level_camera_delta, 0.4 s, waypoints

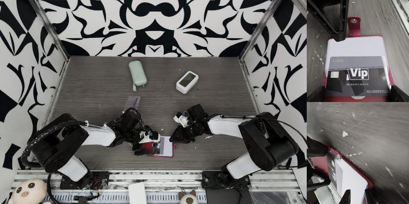R 103 817 273, -69 71 -12, 71 70 9, 18. L 3 817 251, 76 64 -8, -11 1 -99, 85. Camera 839, 1 86 51, 100 -1 0

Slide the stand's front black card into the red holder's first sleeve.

R501513494497500496501 L518497502499500499496
